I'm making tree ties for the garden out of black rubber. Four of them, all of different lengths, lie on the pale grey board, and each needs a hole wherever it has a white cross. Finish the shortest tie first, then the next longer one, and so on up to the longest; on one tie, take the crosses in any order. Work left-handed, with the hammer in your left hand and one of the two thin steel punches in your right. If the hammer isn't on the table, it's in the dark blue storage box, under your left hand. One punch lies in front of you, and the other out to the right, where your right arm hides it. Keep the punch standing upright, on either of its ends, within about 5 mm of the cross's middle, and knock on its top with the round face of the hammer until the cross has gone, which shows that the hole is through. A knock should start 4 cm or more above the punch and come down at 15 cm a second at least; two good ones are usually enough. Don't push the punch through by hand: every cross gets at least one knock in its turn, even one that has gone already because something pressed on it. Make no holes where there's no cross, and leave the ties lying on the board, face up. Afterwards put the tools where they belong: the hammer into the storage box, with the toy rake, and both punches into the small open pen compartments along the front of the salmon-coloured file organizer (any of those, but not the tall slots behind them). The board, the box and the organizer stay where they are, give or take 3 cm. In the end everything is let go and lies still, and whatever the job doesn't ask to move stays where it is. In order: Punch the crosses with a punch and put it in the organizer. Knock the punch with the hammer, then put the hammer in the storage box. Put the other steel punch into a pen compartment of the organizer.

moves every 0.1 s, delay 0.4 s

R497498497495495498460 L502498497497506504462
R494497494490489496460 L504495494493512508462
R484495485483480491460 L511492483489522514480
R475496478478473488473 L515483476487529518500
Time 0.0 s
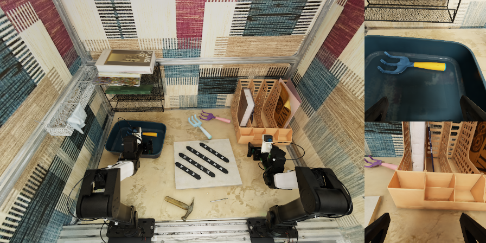C550 R600698381506529595600496495094 L443697386502550587600499498094

R463505467472468485483 L522484464486535521500
R458517456468466483500 L527491455483538522500
R454526447466465482500 L530500446481540522500
R450526442467464481500 L531503441481541522500
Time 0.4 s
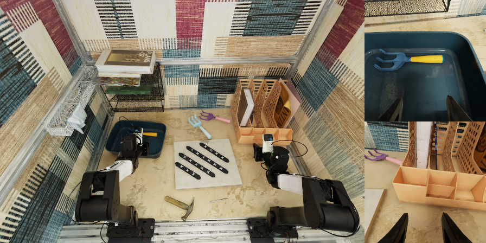C550 R598694378496538592599489508033 L444696382509558581598508483057

R451523439469463479500 L534502437482543521500
R453518439472464478500 L535500435483544520500
R457515438475465476500 L534499433484544520500
R461514439478466475500 L533499432485544519500
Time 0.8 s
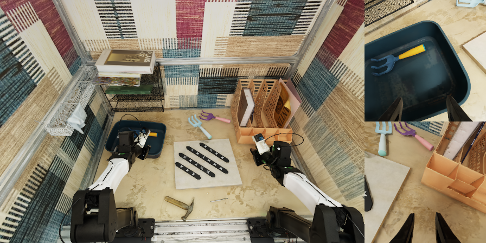C550 R586696366479563574588480543029 L450692371521571567583523450057

R464514440480467474500 L531500430485544519500
R467515442480468472500 L527500430486542519500
R468515443482468471500 L525500430486542519500
R469514444484469471500 L523500430486541519500
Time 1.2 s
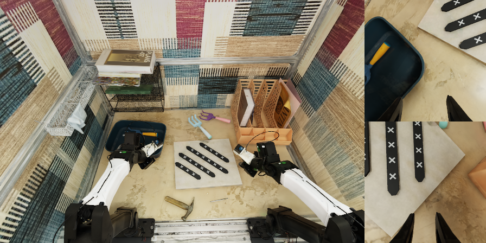C550 R566701346470586542554479581029 L463692352531586541544526414057

R471514448486471471500 L520501434486539518500
R473515452487474472500 L516503437486536518500
R481515464489481475500 L509509450486527517500
R489514473492486479500 L504512460487521516500
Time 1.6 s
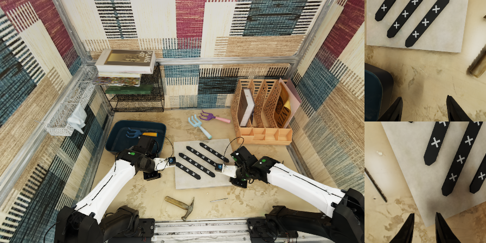C550 R553706330481596518517485597029 L473692334529594520502520402057

R499507485495494485500 L497507476491511511500
R504501492497498491500 L495501487495506506500
R506496496499500495500 L494496493497502503500
R506496497499501496500 L495495495498502503500
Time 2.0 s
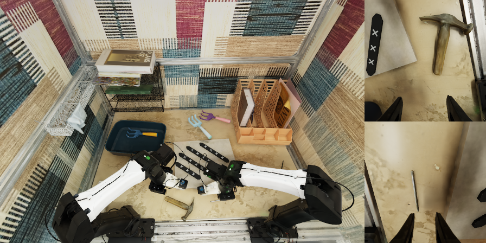C550 R542713317503600503485497599029 L480695318517599498465504406057

R505496498499501496500 L495495495498501502500
R505496497499500496500 L496496495498501502500
R504496498499500497500 L496497495498501502500
R503498498 L497498496
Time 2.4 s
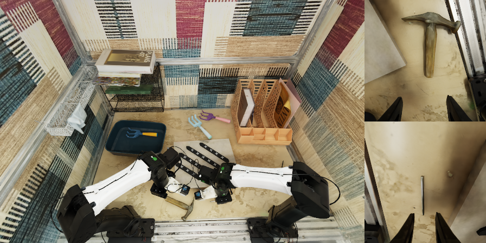C550 R542713316507600502484499599029 L480696317514599496463502407057

R502500499 L499499498
hold
hold
hold
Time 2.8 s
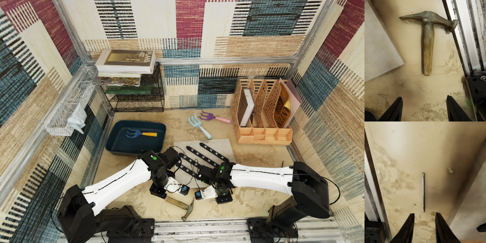C550 R543712315509600502485500599029 L479695316513599494462500407057

hold
hold
R498509500
R497518500500498500500
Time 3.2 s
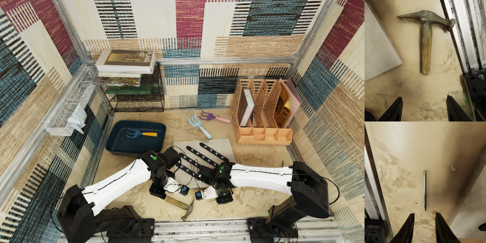C550 R543712315510599501485500599029 L479695316513599494462499407057

R497524500
R500527499
R501525499
R500522499
R500520500
R501518499
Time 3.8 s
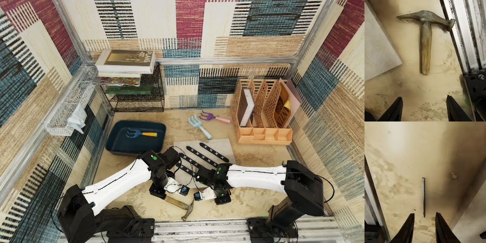C550 R542717315511599501484501599029 L479695316512599494462499407057

R502514499500499501471
R502509499500499501471
R504507499500499500489
R504507499
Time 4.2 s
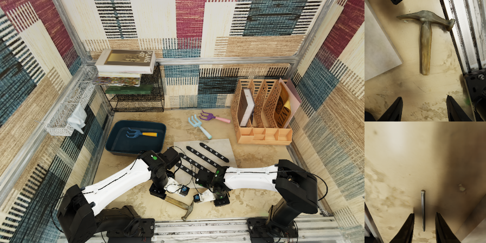C550 R542723315510599501484500599029 L479695316512599494462499407057

R504507498
R504507498
R504488498
R504469498
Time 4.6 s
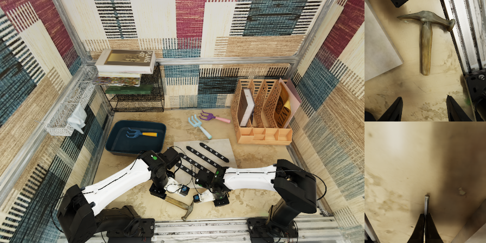C550 R542723315510599502484500599004 L479695316513599494462499407057

R497458503502505516498
R488452508505510533498
R483455514506514543498
R478463518504515547498
R470467521503512548498
R466465523504510549497
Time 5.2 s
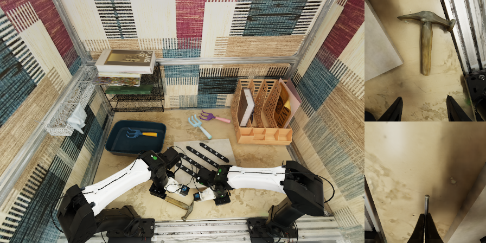C550 R540712317498600506487494599004 L479695316513599494462499407057

R463458525506507551497 L509506495500501500500
R461452528508504552497 L519513490
R460446530511501553497 L530526485500502500500
R460441530515498554497 L534538483500500500500
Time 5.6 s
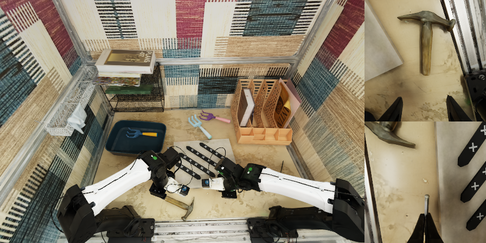C550 R537703322459590514508488599004 L479695316513599494462499407057

R462436528519495554498 L529547485500498501500
R465431526522492554498 L525548490500497500500
R469439524521490550497 L517544497501496498500
R473447521521488547497 L512540501502496497500
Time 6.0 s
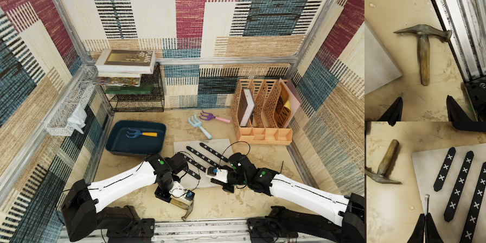C550 R528694332423559524522489597004 L488702310511599493455498411057

R474472520515488539497 L507532502502496497500
R476493519510488532497 L505526502502497497500
R481508514506489524497 L502518502501498498500
R487512510503491518497 L501513501
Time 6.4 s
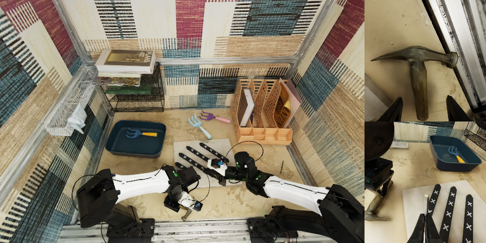C550 R520688339408530525523489597004 L493714308510599492455497411057

R493489506508494516497 L499509500
R497467504512496515497 L496508498
R500464502513498512497 L494507497
R501474501510499508497 L492507496
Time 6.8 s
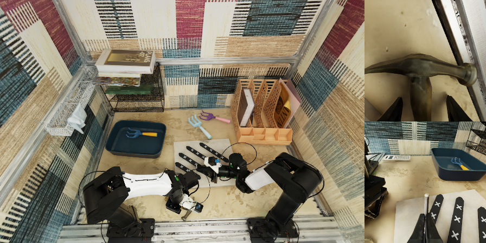C550 R513702344403519517517500598004 L494720308512599494457500410057

R503480501507499506497 L492507496
R503482501507499506497 L492507496499499502500
R503484501506499505497 L494505497
R502487500505500504497 L497502499
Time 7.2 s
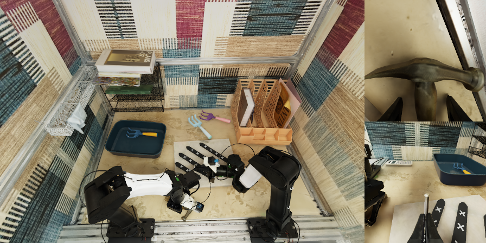C550 R512698345402510516515496599004 L495720309513599494457501410057

R501492499503500502497 L497502499
R501495499 L497502499
L497502499
R501503499 L497502499
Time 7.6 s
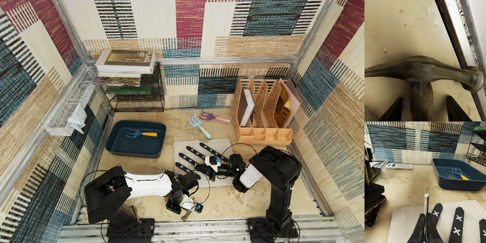C550 R512695345401505515515493599004 L494721308512599494457500410057

R501504499 L497502499
R501504499 L497502499
R500503500 L497502499
R500503500 L498502499
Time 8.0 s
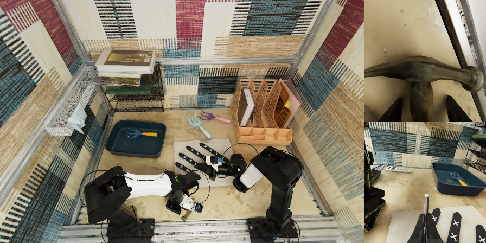C550 R512693345401503515515490598004 L494721308512599494457500410057

R500502500 L498502499
R500502500 L498502499
R500502500 L497502499
R500502500 L497502499
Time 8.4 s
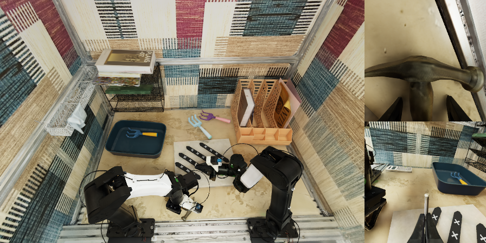C550 R512693345401504515515491599004 L494721308512599494457500410057

L497502499
L497502499
L497502499
L497502499
L497502499
L497502499499500501460
L497502499499500501460
L497501498499500501463
L497501499499500502477
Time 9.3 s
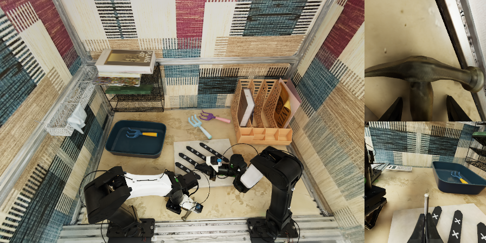C550 R512694345401504515515492599004 L494721308512599494457500410057

L497501499499500502478
L497501499499500501478
L497484499
L497466499
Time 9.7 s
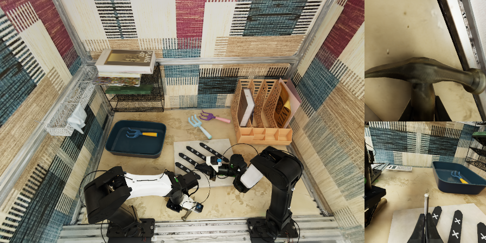C550 R512694345401504515515492599004 L495721308513599494458501409024

R498507501497506498497 L503456507504500486490
R497515502494512496497 L514449518510499468490
R497519503493511495497 L524443533517499454490
R497521505493508495497 L531441541521502449490
R499521508493505495497 L536435548526506450490
R498523506493503495497 L539427553532508450490
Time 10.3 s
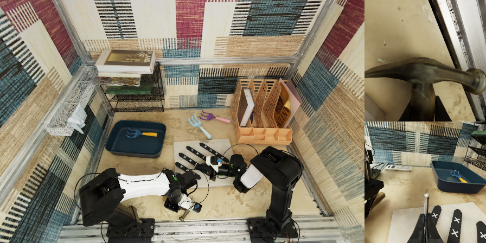C550 R512695344402506519518493598004 L492714309519598497460505409024

R497519505493502496497 L539417555538510452490
R497515505495501497497 L537410555543511453490
R496510505496501499497 L535405554548512456490
R496506504 L531401553552512459490
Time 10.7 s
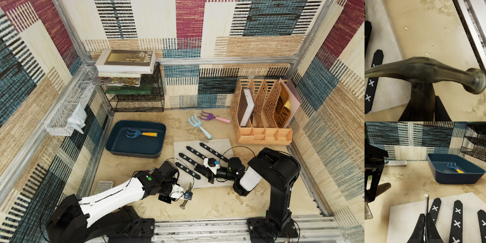C550 R512701345404513524524497597004 L495702323559579517474539411023

R497504503 L528402550553512464490
R496502503 L525405548553510468490
R496501503 L522416544550509474490
R496501503 L518426540547508478490
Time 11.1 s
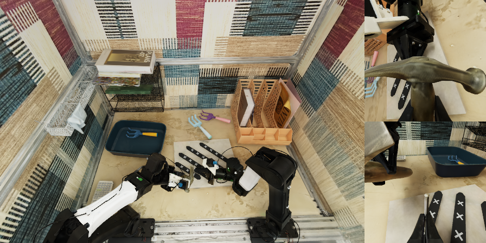C550 R512704345404516524524500597004 L500691336579552533487566426023

R497501502 L514440532539507483490
R498500501 L512449526533505487490
L510447516528505489490
L508445511525504489490
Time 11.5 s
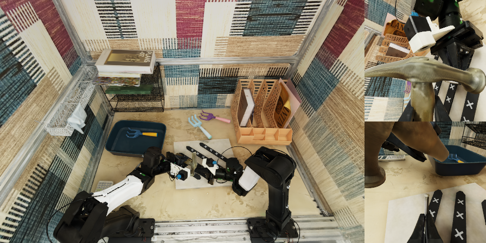C550 R512704346404516524525500597004 L505683351587527541498586449023

L506444508523503489490
L505447508521503490490
L505451507519502491490
L504454507517502492490
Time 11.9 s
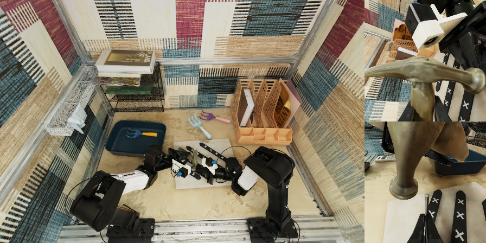C550 R512705346404516524525502597004 L507684355589520541499591458023

L504458506516501493490
L502467504513501494490
L500478501509500496490
L499485500506500497490
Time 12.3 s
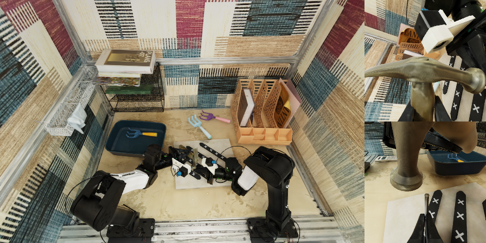C550 R511705346404516524525502597004 L507679356590514540502593464023

L499490500504500498490
L500495500
hold
hold
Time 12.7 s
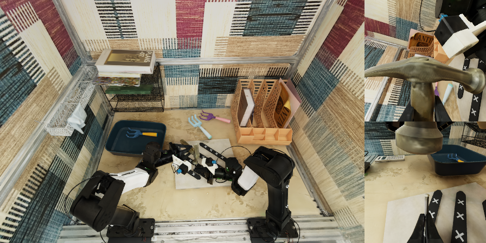C550 R511705346404516524525501597004 L508672357591506540505596473023

L500502501
L500502501
L500502501
hold
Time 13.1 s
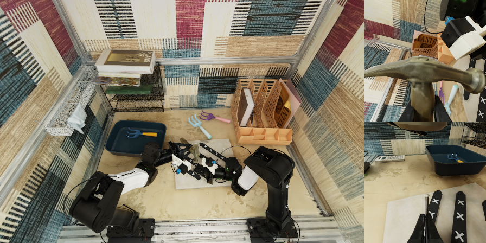C550 R511705346404516524525501597004 L508670357592504540507597476023

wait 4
R499503500500500499497 L499517503
R499507501499500498497 L499531505
R499507501 L497556503
R500507500 L494575496
R501508499 L496522493
R501503499 L499459494504501499490
L499445493
L499443497
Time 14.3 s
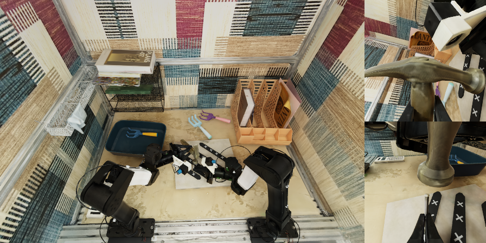C550 R511706346405517524525503597004 L508685360591504541507596474023

L500503499493499504490
L501562500486500506490
L499599498485500507490
L496603493490500505490
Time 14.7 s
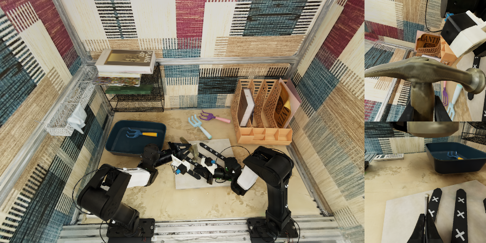C550 R511706346405517525525502597004 L507662359591494540512598487023

R501497499501500501497 L496526493
R501491499502500503497 L500454496506500499490
R502482498505500504498 L499447495
R503476496506500505497 L499448498
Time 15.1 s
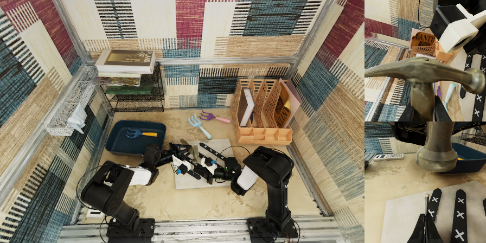C550 R511706346405518525525502597004 L508686359591507540506595471024

R495476501506499506497 L493486505493499504490
R487479507506499506497 L486521510486499506490
R479493513502499504497 L480533513486499506490
R475505516499499501498 L477528514491500504490
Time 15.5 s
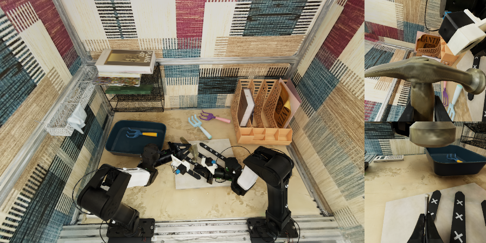C550 R511703346404515525526500597004 L507663359592494540512598487023

R482519511495500498497 L487524507493502502490
R491524506493500496497 L496521500495503501490
R498520501493501496497 L502513495498504501490
R499514501494501497497 L502509494499504500490
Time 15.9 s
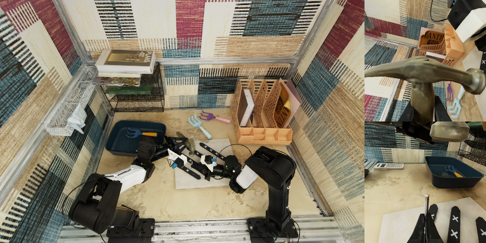C550 R506698350403507524524494597004 L501666364590501544509597479023

R499509501495501498497 L502509494498503500490
R499508501495500498497 L502509495498502501490
R499508501495500498497 L502510495497502501490
R499508501496500498497 L501511496497502501490
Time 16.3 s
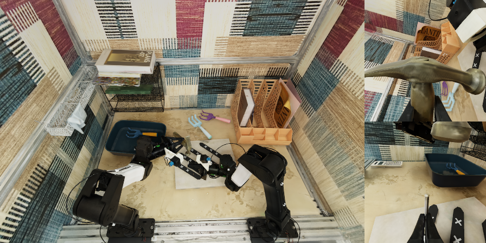C550 R504702351403509524524496597004 L500668365590502543508597477023

R499506500496500499497 L501511496497501501490
R499505500497500499497 L501510496
R499503499 L500506497
L500502499
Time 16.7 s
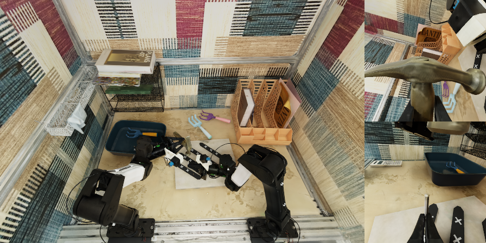C550 R504703351404511524524497597004 L500668365591502542508597477023

hold
hold
hold
hold
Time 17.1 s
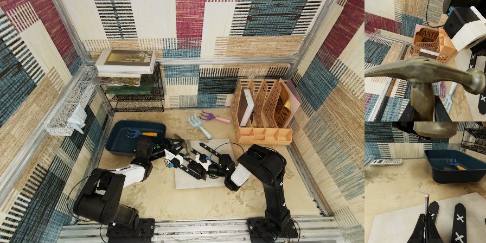C550 R504704351404512524524499597004 L500670364591504542508597475023

R500503501500500500497 L501515499
R500507501499500499497 L501529498
R500507501 L500553496
R500503501 L499564495
L500506498506500498490
L502453500506500499490
L500444500
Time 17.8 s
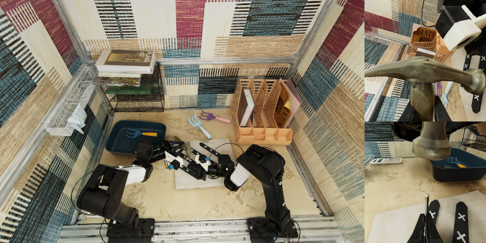C550 R504706351404513524524500597004 L499681363591507541506595471023

L501438503
L501489505496499502490
L501542505490499503490
L499578502489499503490
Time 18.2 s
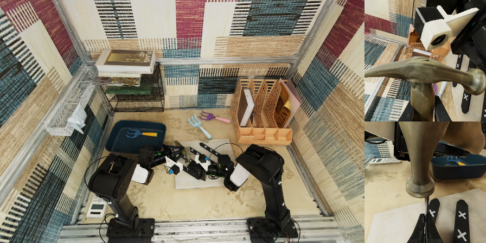C550 R504706351404514524525502597004 L500675362592501540509597478023

L497585497494499502490
R501494500 L498512500503498499490
R501490499503500502497 L500452503506498500490
R501481498505500504497 L499447504499496502490
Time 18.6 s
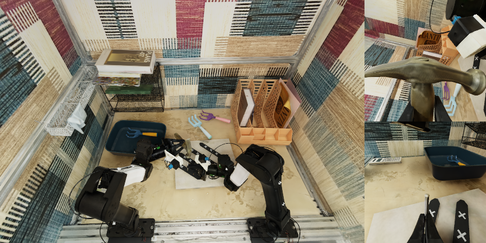C550 R504706351404514524524501597004 L500679363592505540506596472023

R502471498507500506497 L500443505
R495470502506500506497 L493473512496498502490
R487472507506500505497 L484501517491498503490
R479487512502500502497 L477511520492498503490
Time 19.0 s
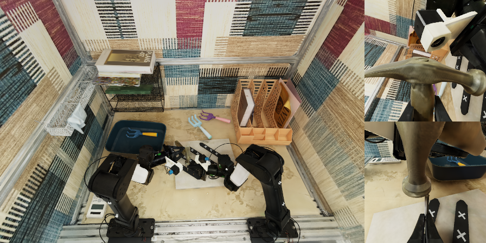C550 R504706351404513524524500597004 L500675362592501539509597478024

R475499516499500499497 L474509521495499501490
R484514512495501496497 L484506515
R493527506492501493497 L494503507
R500525501493501493497 L500497502502502500490
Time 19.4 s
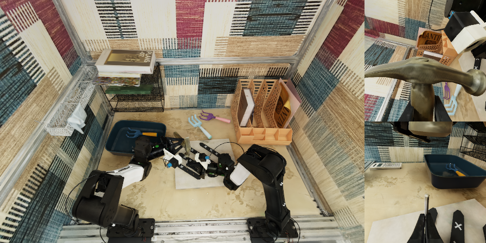C550 R500699353403506524524495597004 L496668365591502541508597477023

R500515500495501495497 L500492502504502500490
R500506500497501498497 L500492502503501500490
R499503500 L500492503503501499490
L500492503
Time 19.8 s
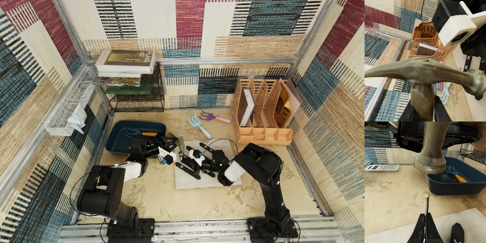C550 R496703356403510524524497597004 L492673368591505542508596472023

R499502500 L500492503
L500493503
L500494503
L500497502
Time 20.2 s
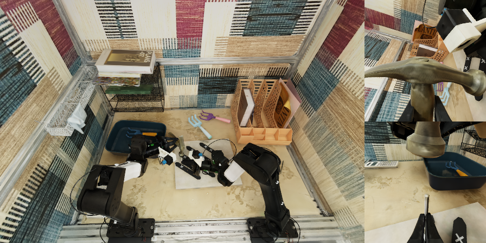C550 R496704356404512524524498597004 L492672368591504541507596474023

hold
hold
hold
hold
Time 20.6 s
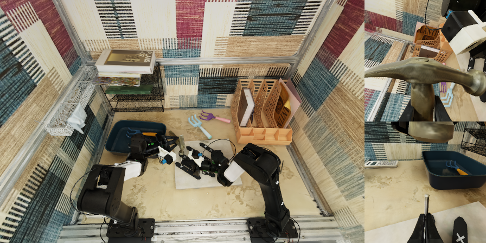C550 R496704356404513524524499597004 L493670368592503540508597476023

hold
R500502500499500499497 L499514501
R500506500 L499528500
R500506500 L498553497
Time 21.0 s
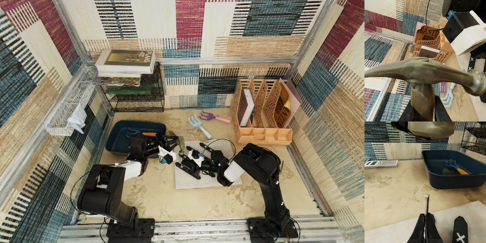C550 R496704356404513524524499597004 L493670369592503540508597475023

R500505500 L496570492
R500503500 L497518493
L500455496505500500490
R500498501 L500443496
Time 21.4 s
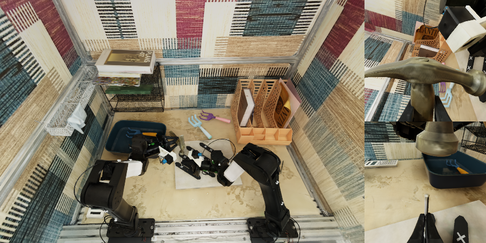C550 R496705356404513524524500597004 L493678370592503540508596474023

R500498500 L500439498
L499494501496498502490
L499549500489498503490
L498586498488498503490
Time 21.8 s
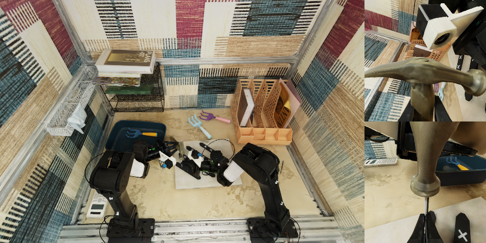C550 R496706356404514524525501597004 L493674369592500539509597478024

L497592493493498502490
R501497500 L498522495
R500489500503500502497 L500452499508498501490
R501478499505500504498 L499444499501497503490
